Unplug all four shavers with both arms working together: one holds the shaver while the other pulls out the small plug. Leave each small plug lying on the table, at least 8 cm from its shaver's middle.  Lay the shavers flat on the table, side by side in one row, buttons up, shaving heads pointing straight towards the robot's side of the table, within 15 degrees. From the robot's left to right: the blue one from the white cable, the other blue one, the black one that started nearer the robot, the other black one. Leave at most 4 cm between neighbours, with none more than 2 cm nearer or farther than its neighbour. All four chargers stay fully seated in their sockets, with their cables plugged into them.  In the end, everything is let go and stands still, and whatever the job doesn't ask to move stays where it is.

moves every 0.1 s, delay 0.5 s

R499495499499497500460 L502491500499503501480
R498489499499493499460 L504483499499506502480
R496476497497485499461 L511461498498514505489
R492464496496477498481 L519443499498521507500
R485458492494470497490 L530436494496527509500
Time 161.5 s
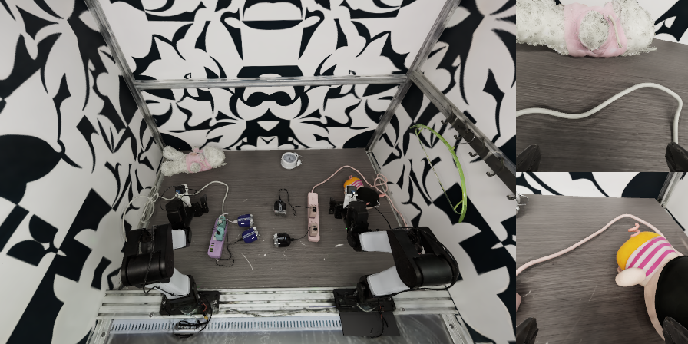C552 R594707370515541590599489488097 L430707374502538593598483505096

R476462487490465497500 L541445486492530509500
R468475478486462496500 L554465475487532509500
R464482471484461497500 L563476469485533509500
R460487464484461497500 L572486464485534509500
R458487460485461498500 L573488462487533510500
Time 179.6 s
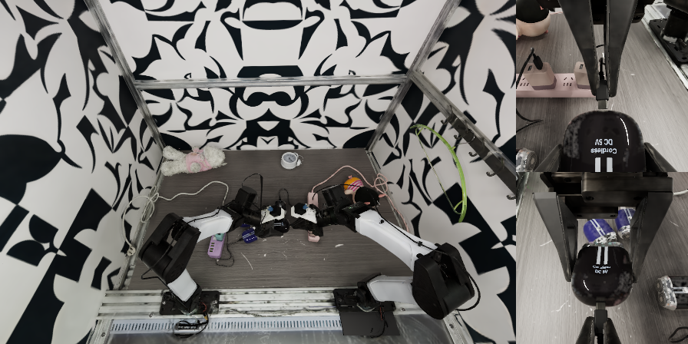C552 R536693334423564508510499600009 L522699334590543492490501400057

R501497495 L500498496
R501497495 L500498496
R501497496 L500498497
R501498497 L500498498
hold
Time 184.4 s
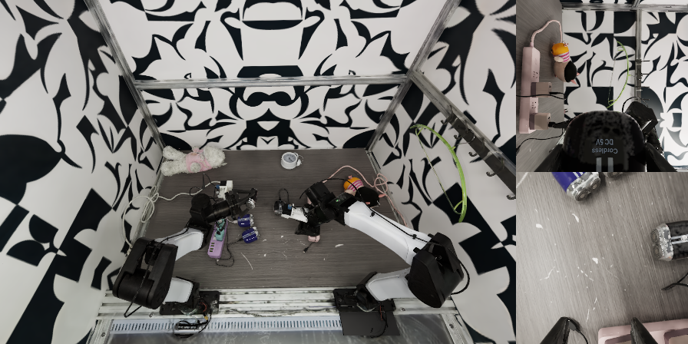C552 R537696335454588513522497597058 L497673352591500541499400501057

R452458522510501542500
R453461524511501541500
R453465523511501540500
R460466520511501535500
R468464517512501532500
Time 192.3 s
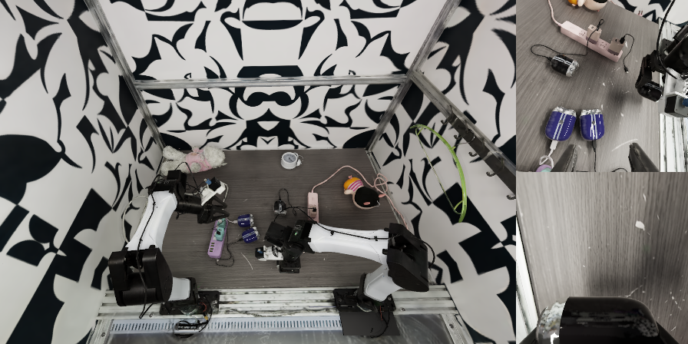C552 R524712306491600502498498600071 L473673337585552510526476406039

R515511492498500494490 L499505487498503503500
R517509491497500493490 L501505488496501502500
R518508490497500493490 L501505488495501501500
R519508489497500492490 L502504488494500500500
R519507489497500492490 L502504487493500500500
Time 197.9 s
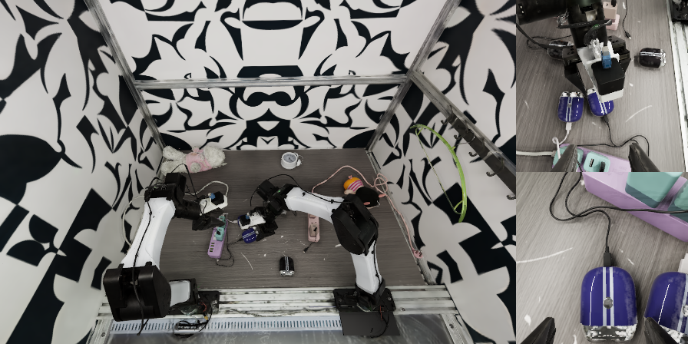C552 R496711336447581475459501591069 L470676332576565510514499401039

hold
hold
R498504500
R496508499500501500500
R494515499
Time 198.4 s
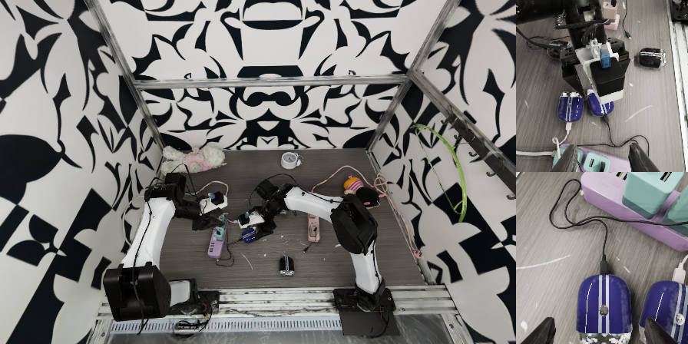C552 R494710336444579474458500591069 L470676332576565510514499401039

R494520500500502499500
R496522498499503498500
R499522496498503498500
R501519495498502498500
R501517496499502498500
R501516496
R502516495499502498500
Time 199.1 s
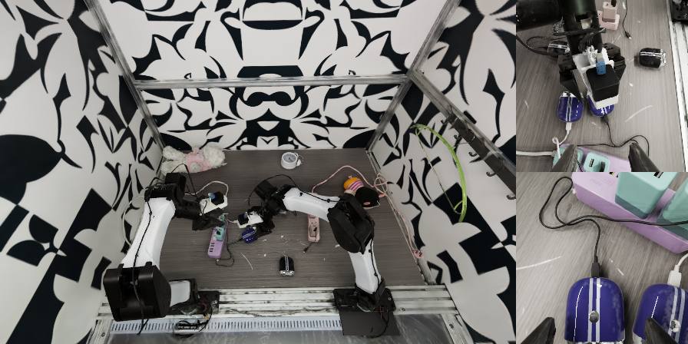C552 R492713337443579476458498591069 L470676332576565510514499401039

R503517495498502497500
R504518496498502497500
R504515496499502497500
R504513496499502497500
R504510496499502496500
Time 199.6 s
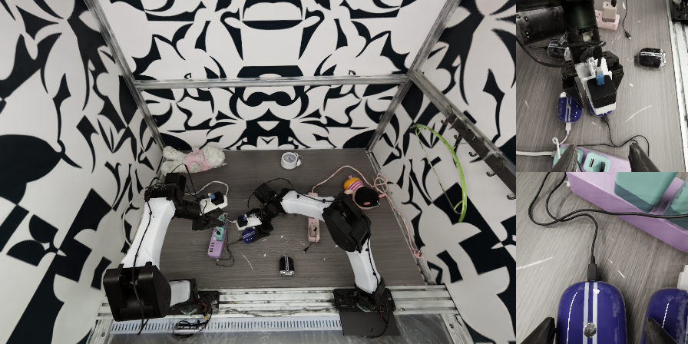C552 R491718337442578476459498591069 L470676332576565510514499401039

R504509497499502496500
R504509497499502496500
R504508497499502496500
R504507497499501497500
R504506498
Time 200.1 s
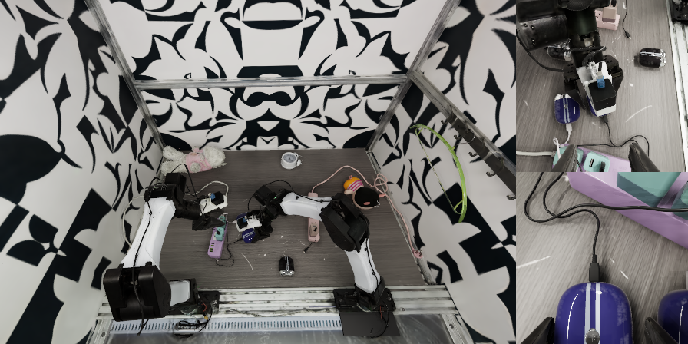C552 R491720337442578476459498591069 L470676332576565510514499401039

R503504499
R502502499
hold
hold
hold
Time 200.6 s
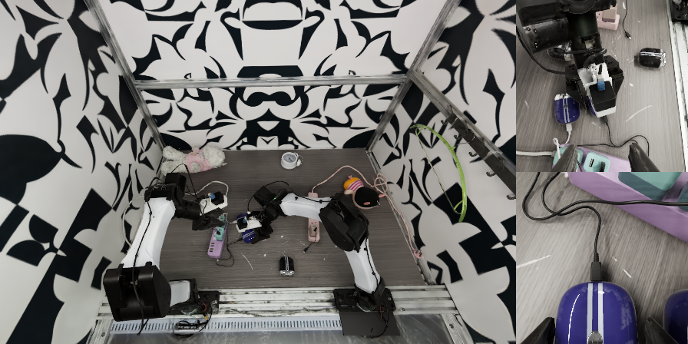C552 R491722336443578475460499591069 L470676332576565510514499401039

hold
R499499500500500500471
R499499500500500500471
R499499500501500500484
R499499501501500500484
R499499501501500500484
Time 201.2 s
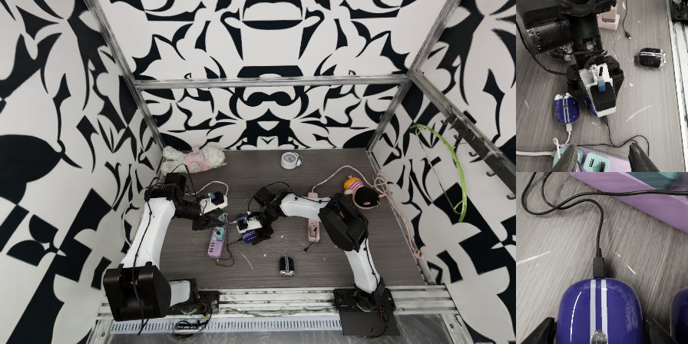C552 R492723336444579475460500592069 L470676332576565510514499401039

R500493500500501502490 L501501501
R500487500499502504490 L502502501
R502473500497507511490 L508508501
R504458501496511517490 L514514501
R507445502494514524490 L525525501
R504432509494516531490 L531531502
R502433513496515533490 L533531505501497501500
R502439512497513532490 L530530510503495502500
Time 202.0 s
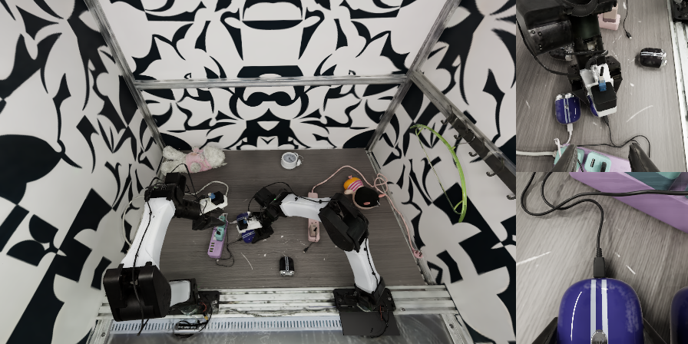C552 R492723336443579476461500592057 L470676332576565510514500401039

R500451509499508527490 L525526514504494502500
R498458507500505522490 L520523515504494501500
R495463508502502517490 L515519515504494501500
R494466507504500514490 L513518513503495501500
R495469506504499512490 L509515510502495502500
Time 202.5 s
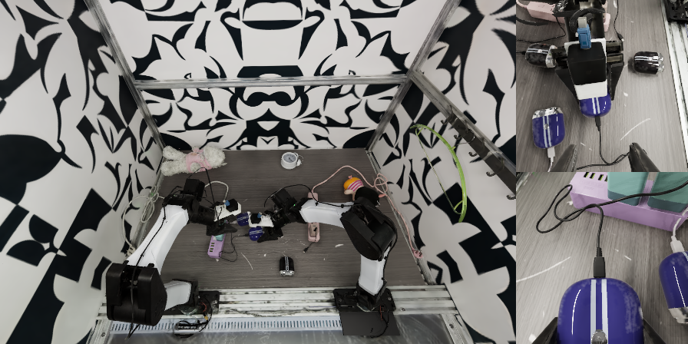C552 R500713334426565483480504598057 L482686330577564504509495401039

R496472504504498510490 L505512508502496502500
R497474504504498509490 L501508507502496502500
R497475504505498509490 L500508505501497502500
R497475504505498508490 L499508503500498502500
R497479503504499507490 L499508501
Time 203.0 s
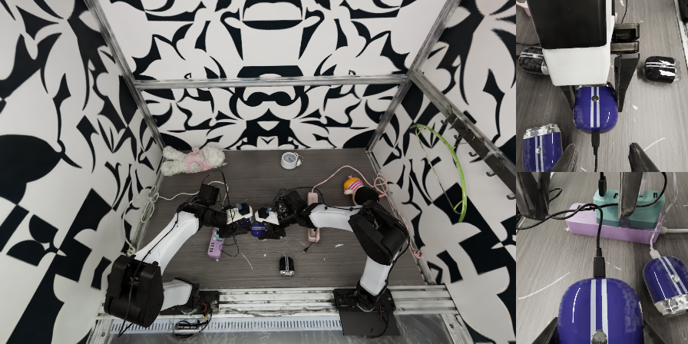C552 R501708335416553487488505599057 L490693332577564507511497401039

R498486502503499505490 L499507501
R499494500 L499507501
R500501500 L499506501
R501503500 L499504500
R501502500 L499502501
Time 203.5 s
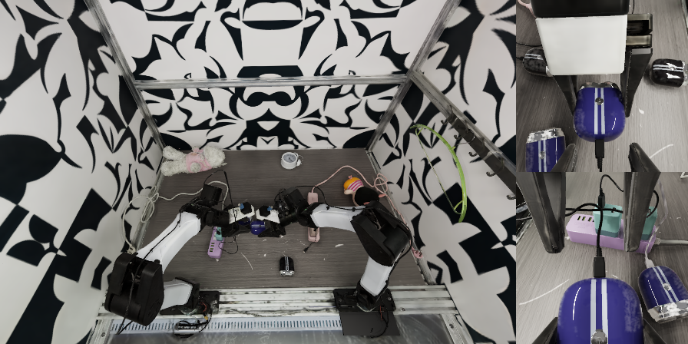C552 R500703336414549488487502599057 L491694333577564509513498401039

R501502500
R500502500
R500502500
hold
hold
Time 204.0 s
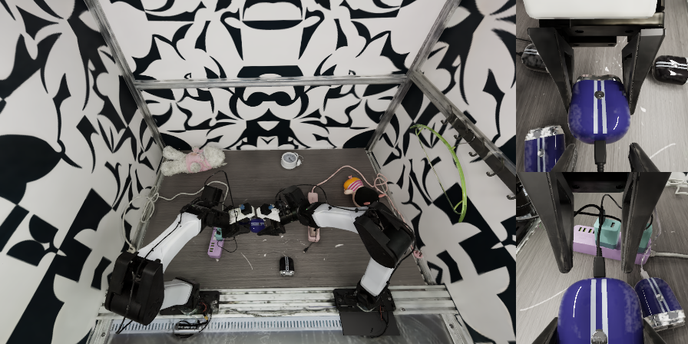C552 R500701336412545488486500599057 L491696334575565510514498401039

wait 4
L500500499500500500462
L500500499500500500462
L500500499500500500484
L500500499500500500493
L500500499500500500493
L500500499500500500493
R502501501 L498499499
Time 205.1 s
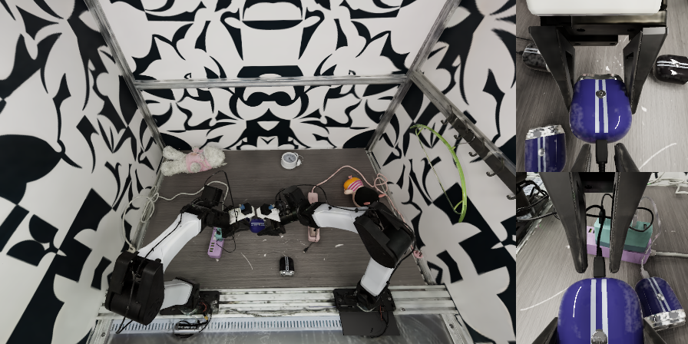C552 R500701336412546488486500599057 L491696334575565510514499401012

R504502501 L496499498
R507503502 L492497498
R511504502 L488496497
R516505503 L484495495
R520507504 L480494495
R523509504498501497490 L478494496
R525511505497502496490 L476496496500498503493
R513502499 L487495497
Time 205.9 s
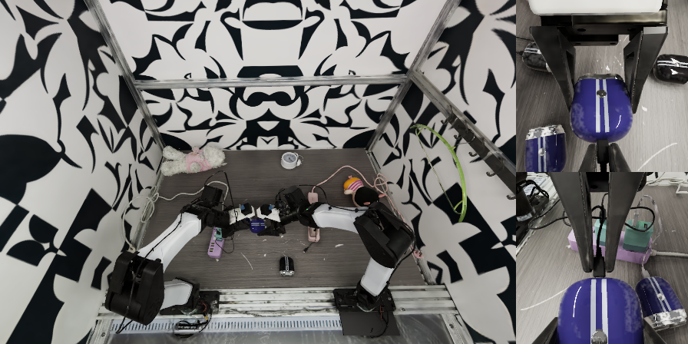C552 R500701336412545487486500599057 L491696334575565510514499401008

R504498493500497501490 L494494499
R501496492500496501490 L497493500503502500493
R501495493501497502490 L498492502503501500493
R500494494501497502490 L498492503
R500494494501497502490 L499492503
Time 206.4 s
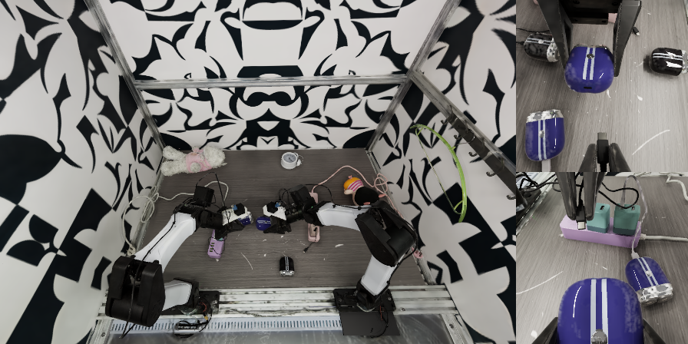C552 R506703340412547491490501599057 L485696332576565509515496401008

R499494495501497502490 L499492504503500500493
R499496495 L500493503
R500499496 L500496502
R500500497
hold
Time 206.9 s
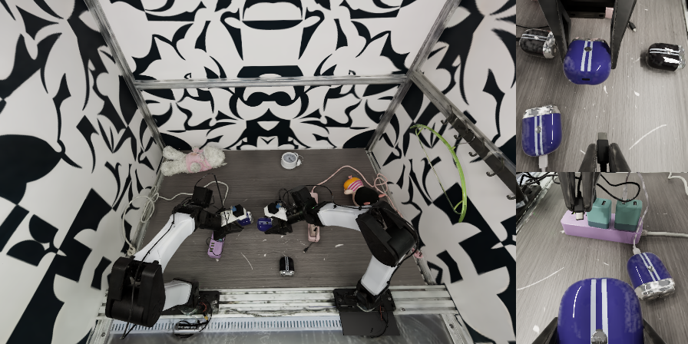C552 R507704339412547490490501599057 L484696331575566508514496401008

hold
hold
hold
hold
hold
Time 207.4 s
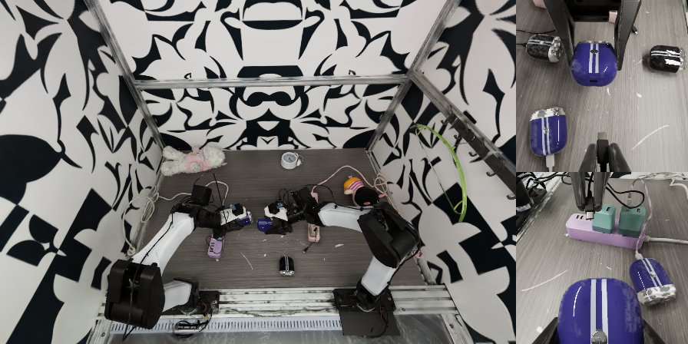C552 R507703338412546489487500599057 L484694332575565510514499401008

hold
R501500498499504499490
R502500496498508498490
R503498491497517496490
R504497492497526495490
R504496492496534493490
R504495497496540493490
R503496501496544493490 L501501500
R504498504496546493490
R505500505495548492490 L504505500499498503493
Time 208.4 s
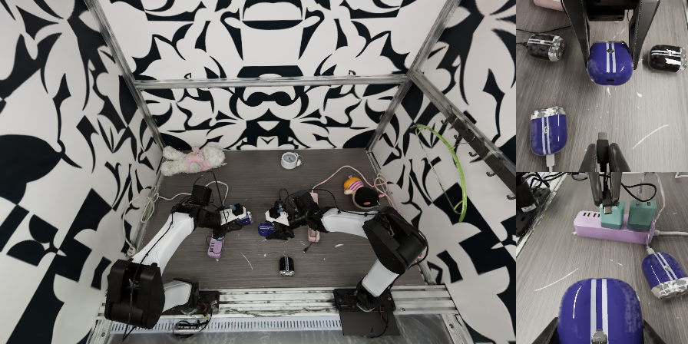C552 R509703332413548491492504600057 L484694332575565510514499401008

R508502506495550492490 L507508500498496506494
R511505505495551491490 L510514500497494509493
R512505505495552491490 L511519499497493511493
R509502507497553492490 L508525500496491513493
R507501507498553493490 L505529500495489514493
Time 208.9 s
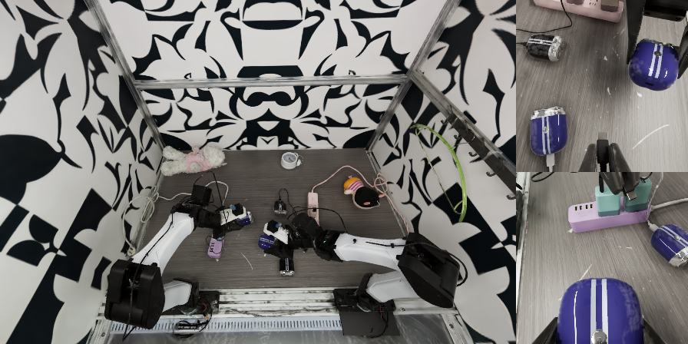C552 R508702319420558517527509596057 L484694332575566510514499401008

R510508506499553492490 L502531501495488514493
R513512504499552491490 L501533502495488515494
R514514504501551490490 L499535502494488515494
R515515504502549490490 L498535502495488515494
R516517505503544490490 L497535502495489515494
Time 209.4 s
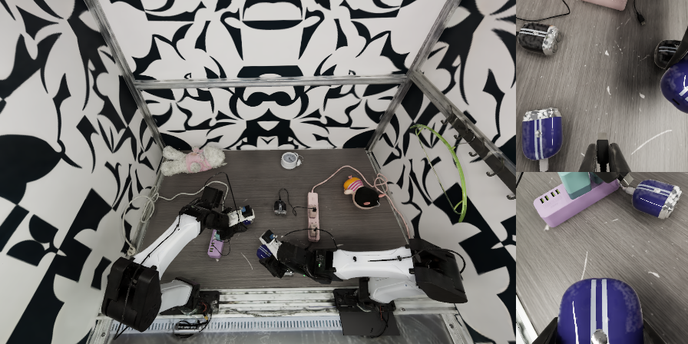C552 R507704309442570542567512573057 L488698331567574512519499402008

R518519506504539491490 L496535501496489514494
R518519508506528492490 L496534501497491511494
R517519510508520494490 L496533500498493508493
R514518512509512495490 L496531500499495505494
R509517512510508496490 L497530500499497503494
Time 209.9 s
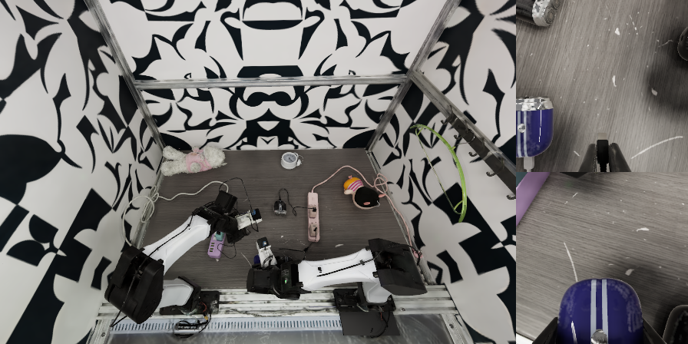C552 R503710303477581554595507530057 L490707332552584514529498404008

R507516513510505496490 L499526500
R506515513510503497490 L500523500
R506510513510502497490 L500516499
R505506513510502497490 L499512498
R505503513510502496490 L499510497
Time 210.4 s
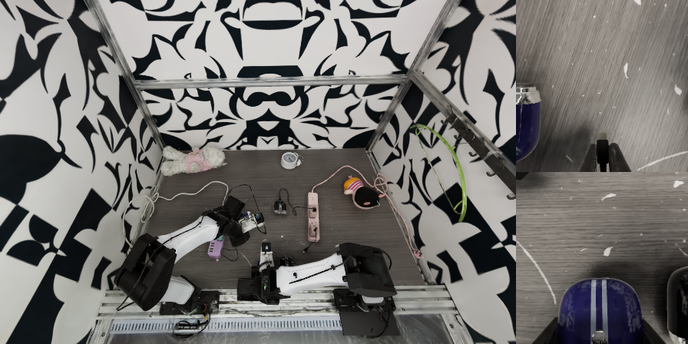C552 R506718301497584554600502503057 L490717332541590515537498407008

R506503513510502496490 L498510496
R506503513510502496490 L497510495
R506503513510502496490 L497510495
R506501512510502496490 L497509495
R505500510507501497490 L499506497
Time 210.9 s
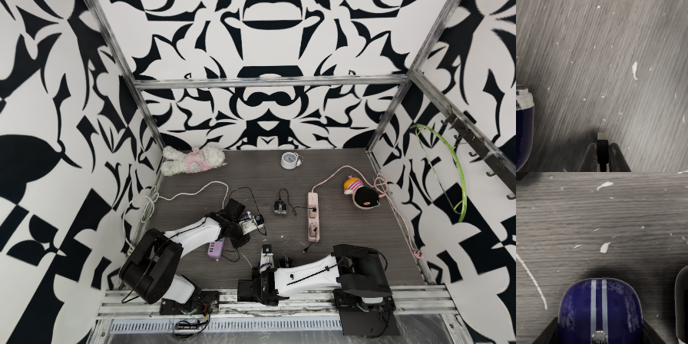C552 R506722301497584554600503501057 L490721333541590516538499407008

R504500507505501497490 L500502499
R503500504502501498490
R503500503
R502500501
hold
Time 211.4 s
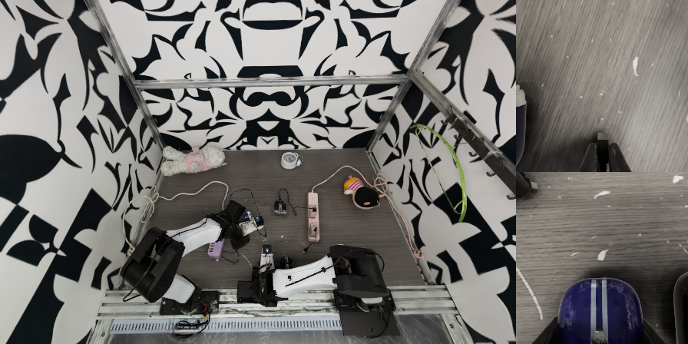C552 R507722303499581559600501500057 L489723332540590515538499408008

hold
R501500499499500499518 L500500500500500500522
R501500499499499499518 L500500500500500500522
R500500499499499500514 L500500500500500500516
R498499499
R498499499
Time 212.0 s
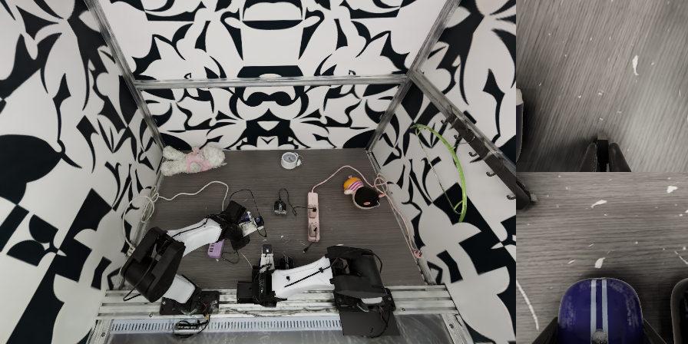C552 R507723304500579561600500500057 L489724332540590515538499408008

R498499499
R498497499 L500496500
R498494499 L500491500
R498486499 L500476500501501499510
R498478499 L500461502501502497510
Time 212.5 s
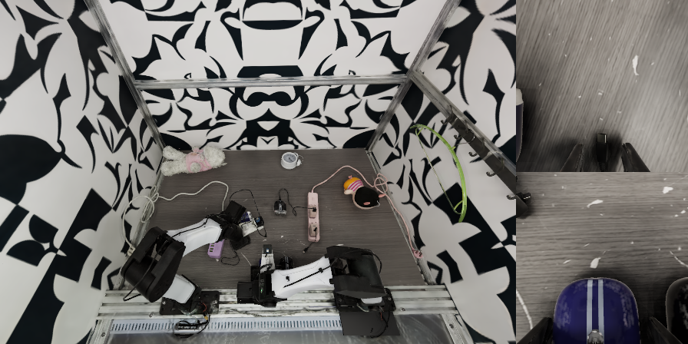C552 R508723304502579561600498500073 L489724332540590515538499408028

R497466500 L499440506504504493506
R496457502 L496429507504506490500
R498455508500496502500 L489427507502509488500
R501459514500492500500 L484428507501511487500
R502466523500483499500 L478435511500513486500
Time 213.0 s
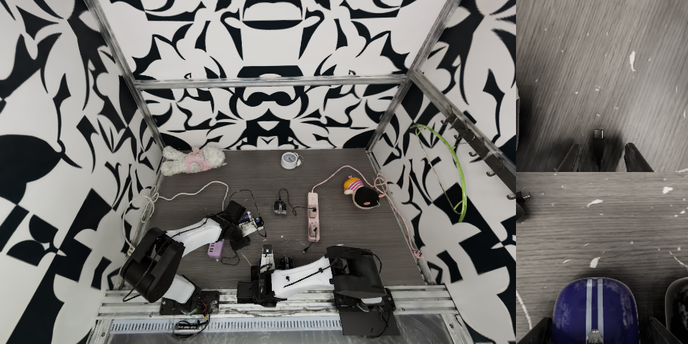C552 R508722304502579561600497500073 L489722331539591514538498408035

R499472528500475499500 L474439514500515485500
R495479531500467500500 L469451520501516485500
R488484532500462501500 L467461523501517484500
R480487532500458502500 L467473522501517484500
R475488532501456504500 L470478522502517484500
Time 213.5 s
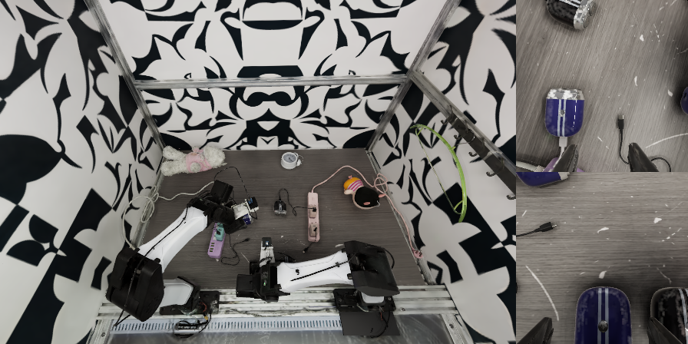C552 R507710307498579561600499504073 L485695340551584520536501407038

R471488531501454505500 L479483516503515485500
R469487530501453506500 L485485511503513487500
R467487529502452507500 L494486502502511489500
R467488527502452508500 L498486499502508491500
R464492526502451508500 L502488495501506492500
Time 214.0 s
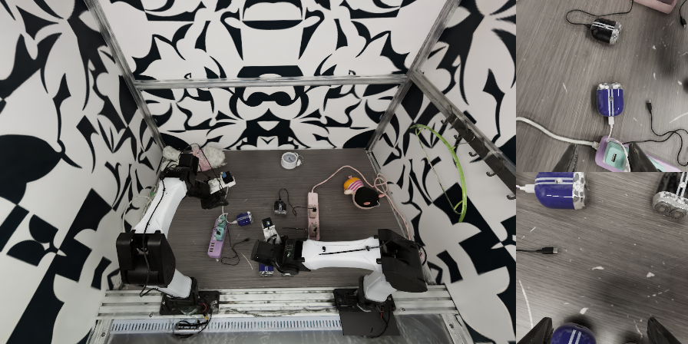C552 R511705322482582555593495537073 L469680356564575517527499404038

R462493527502451508500 L503489494500503493500
R460494525502451509500 L503490495500502494500
R461495522502452509500 L502491496500501495500
R463499516502453508500 L502491497500501495500
R465503510501455506500 L502491497499501495500
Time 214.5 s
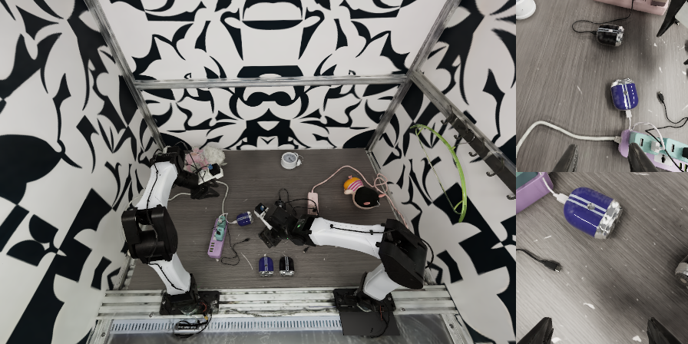C552 R508706337461584538566497575073 L462679363571569511516500401038

R469504503500462506500 L502492497499501496500
R472504499499468505500 L502495498499500497500
R479502494499478505500 L501498498
R483501494498486505500
R489499493498491505500
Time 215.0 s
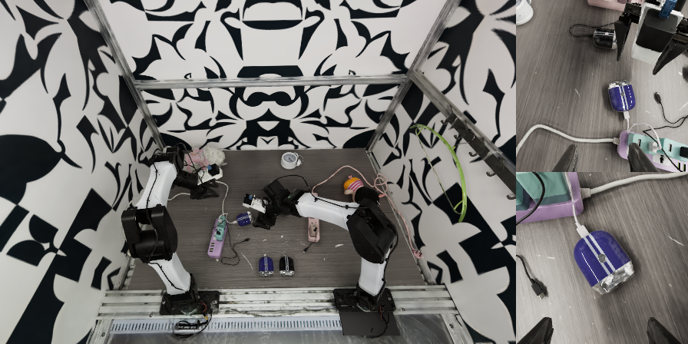C552 R498708351445582513522499598073 L462678362573567510514500401038

R489496495498494505500
R490495497499496505500
R490495498499497505500
R491495498499497505500
R491495499499497505500
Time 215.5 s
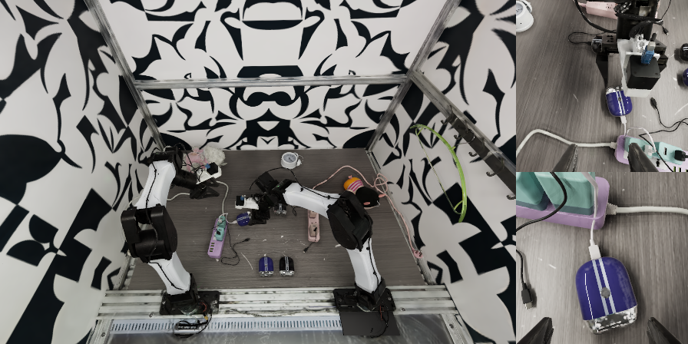C552 R491712354443582497494499600073 L462676361576565509514499401038

R492495499499498504500
R494496500500498503500
R496498500
R498499501
hold
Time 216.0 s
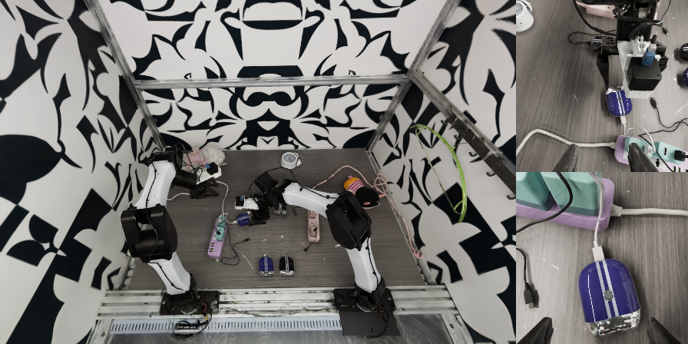C552 R490712353442581495491500600073 L462676361576565509514499401038

hold
hold
R497500502500497500500
R494501503500493500500
R491505503500487500500
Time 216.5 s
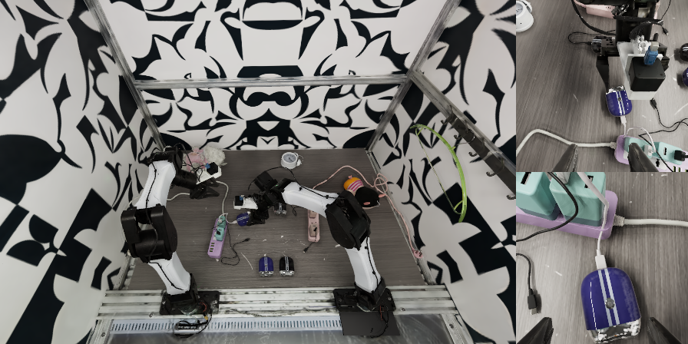C552 R489711353440580493489501599073 L462676361576565509514499401038

R492511499498483498500
R497519495497485497500
R502523491497489497500
R507520489496493497500
R506516491497496497500
R506515493497498498500
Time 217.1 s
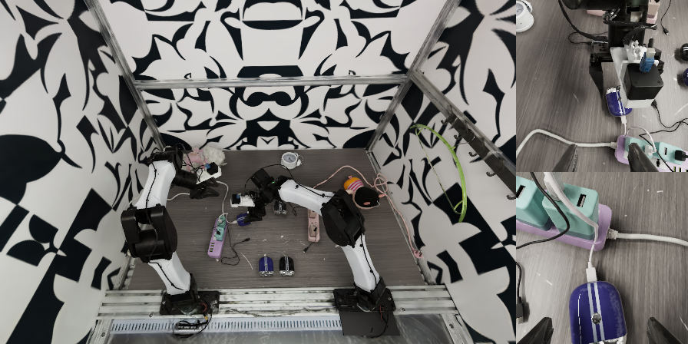C552 R484710356438578491482497598073 L462676361576565510514499401038

R506515494497499498500
R506516494497500498500
R506517494497500498500
R506518495497500498500
R505517495498500498500
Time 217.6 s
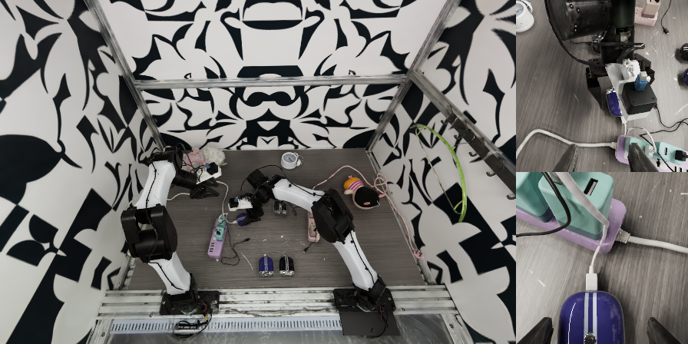C552 R483716356440579484471497596073 L462676361576565510514499401038

R505515495498500498500
R506512495498500498500
R505510495497500498500
R506509495497500497500
R506509495497500497500
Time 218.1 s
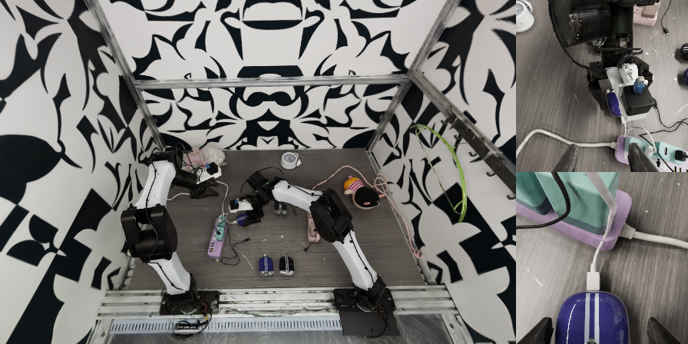C552 R483719355440578483470498595073 L462676361576565510514499401038

R506508495497500497500
R505506495498500498500
R505505496
R504504497
hold
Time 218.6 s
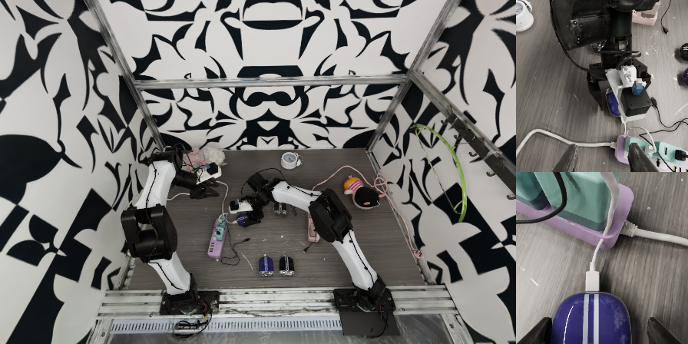C552 R483721355440578483470498595073 L462676361575565510514499401038

hold
hold
R500499500500500500467
R500499500500500500467
R500499500500500500483
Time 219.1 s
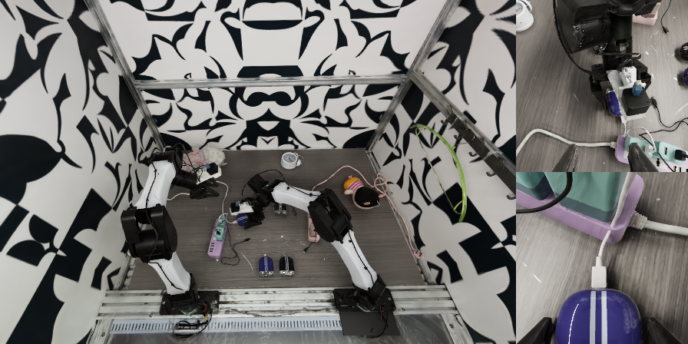C552 R484723354442579482470499595073 L462676361575565510514499401038

R500499500500500500484
R500499500500500500484
R500499500500500500484
R501495505499501502490 L501501500
R501491510499502503490
